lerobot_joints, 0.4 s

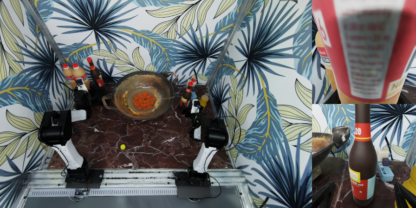R joints -9 108 29 79 -15 0, 446 -317 139, 99 14 -2, 14 -99 0, 92. L joints 6 105 51 54 -13 2, 514 398 210, 94 33 -1, 33 -94 -1, 67. Camera -128 -67 902, 59 -2 -81, 2 -100 4
{"right_j1.pos": -8.7, "right_j2.pos": 108.2, "right_j3.pos": 29.0, "right_j4.pos": 78.8, "right_j5.pos": -15.4, "right_j6.pos": 0.1, "right_grip.pos": 99, "left_j1.pos": 5.9, "left_j2.pos": 105.0, "left_j3.pos": 51.4, "left_j4.pos": 53.8, "left_j5.pos": -13.1, "left_j6.pos": 1.6, "left_grip.pos": 72}

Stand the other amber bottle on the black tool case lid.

{"right_j1.pos": -8.7, "right_j2.pos": 108.2, "right_j3.pos": 29.0, "right_j4.pos": 78.8, "right_j5.pos": -15.4, "right_j6.pos": 0.1, "right_grip.pos": 100, "left_j1.pos": 4.7, "left_j2.pos": 112.3, "left_j3.pos": 59.2, "left_j4.pos": 51.7, "left_j5.pos": -20.7, "left_j6.pos": 0.2, "left_grip.pos": 28}
